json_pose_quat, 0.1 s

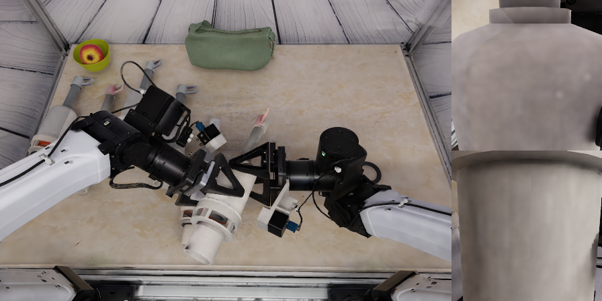R 222 -14 180, 5 99 -13, 20 12 97, 70. L 175 14 193, -32 -81 -49, -6 -50 87, 85. Camera 5 1 695, 47 2 -88, 1 -100 -1
{"right": {"position": [0.222, -0.014, 0.180], "rotation": [0.046, -0.091, -0.747, -0.657], "gripper": 0.070}, "left": {"position": [0.175, 0.014, 0.193], "rotation": [0.491, 0.856, -0.106, -0.126], "gripper": 0.085}}

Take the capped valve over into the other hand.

{"right": {"gripper": 0.054}, "left": {"position": [0.180, 0.013, 0.189], "rotation": [0.487, 0.859, -0.108, -0.116], "gripper": 0.086}}
